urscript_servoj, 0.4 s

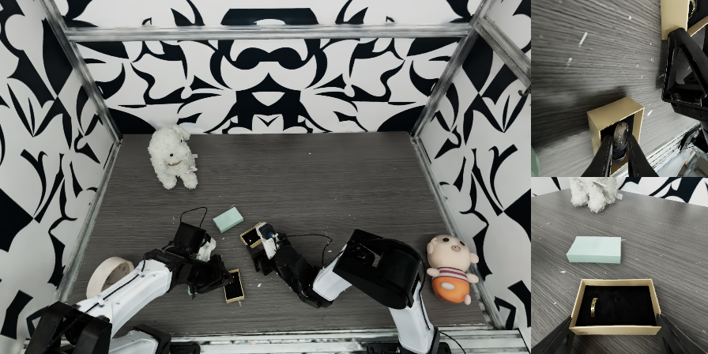R joints 57 121 40 57 21 8, 303 58 22, 76 54 -37, 58 -81 1, 75. L joints -19 70 28 -26 30 -39, 185 148 37, 11 -57 -82, 19 -79 58, 13. Camera -104 56 876, 60 -1 -80, -1 -100 1
servoj([1.0023, 2.1044, 0.7066, 0.9886, 0.3607, 0.1420]) # right
rq_move(44) # right
servoj([-0.3363, 1.2206, 0.4920, -0.4568, 0.5180, -0.6845]) # left
rq_move(218) # left

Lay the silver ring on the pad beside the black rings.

rq_move(50) # right
servoj([-0.3245, 1.1982, 0.4963, -0.4730, 0.5108, -0.6750]) # left
rq_move(219) # left
